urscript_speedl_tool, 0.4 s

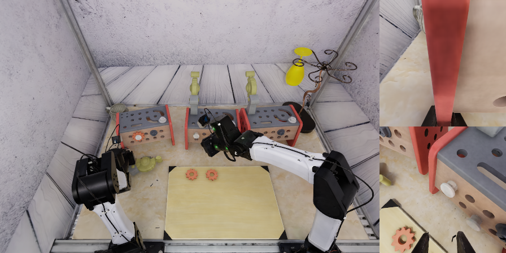R 52 692 499, -45 71 55, 79 2 62, 30. L -325 796 539, -20 38 90, 98 0 22, 13. Camera 848, -2 76 65, 100 2 0

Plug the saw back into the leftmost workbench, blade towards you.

speedl(in_tool([0.000, 0.000, 0.000, 0.00, 0.00, 0.00]), a=5) # right
rq_move(173) # right
speedl(in_tool([0.004, -0.021, 0.009, -0.28, 0.01, 0.10]), a=5) # left
rq_move(255) # left
